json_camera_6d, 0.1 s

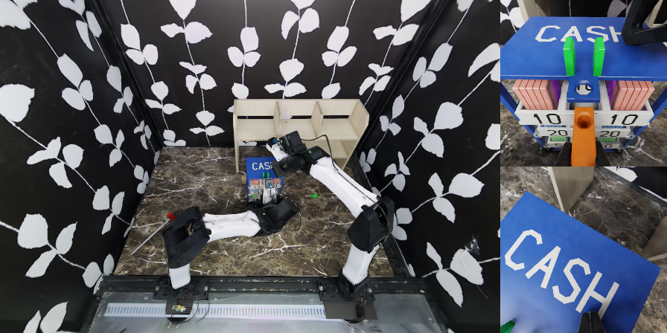R 106 5 858, -34 13 93, 82 -43 37, 2. L 67 112 844, -7 -47 88, 100 -5 5, 16. Camera 883, 1 -64 -77
{"right": {"position": [0.106, 0.005, 0.858], "rotation": [-0.450, -0.892, -0.038, 0.824, -0.431, 0.368], "gripper": 0.002}, "left": {"position": [0.067, 0.112, 0.844], "rotation": [-0.018, -0.879, -0.477, 0.998, -0.047, 0.049], "gripper": 0.016}}

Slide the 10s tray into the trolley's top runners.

{"right": {"position": [0.109, 0.009, 0.861], "rotation": [-0.452, -0.892, -0.017, 0.828, -0.427, 0.363], "gripper": 0.003}, "left": {"position": [0.067, 0.103, 0.850], "rotation": [-0.019, -0.881, -0.473, 0.998, -0.042, 0.038], "gripper": 0.000}}
